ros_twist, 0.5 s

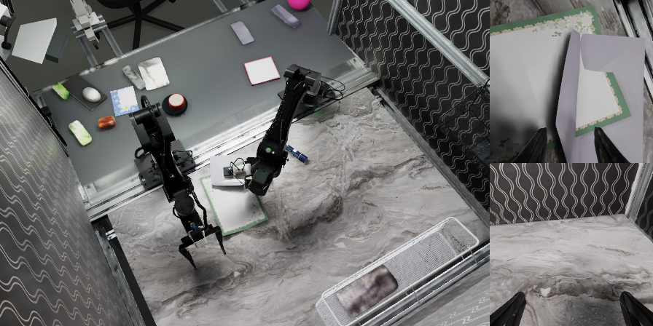R 378 -324 95, 96 -3 -27, -5 -100 -7, 92. L 191 -88 57, -31 -31 -90, -90 41 17, 47. Camera 729 -393 1390, -40 22 -89, 49 87 0

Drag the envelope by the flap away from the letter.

right_twist: {linear: {x: 0.000, y: 0.000, z: 0.000}, angular: {x: 0.00, y: 0.00, z: 0.00}}
right_gripper: {position: 0.092}
left_twist: {linear: {x: -0.005, y: -0.007, z: -0.024}, angular: {x: 0.00, y: 0.00, z: 0.01}}
left_gripper: {position: 0.046}
